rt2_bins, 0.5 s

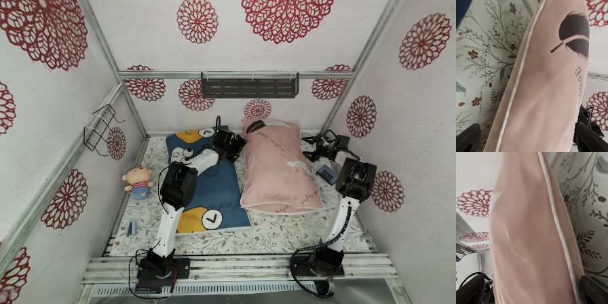R 565 -388 101, 66 68 -32, -24 -22 -95, 92. L 528 -30 127, 54 -63 -55, 31 -46 83, 92. Camera -135 61 882, 65 -2 -76, -2 -100 1

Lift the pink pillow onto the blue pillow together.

0 128 131 128 127 128 129 2 128 128 130 128 128 129 1
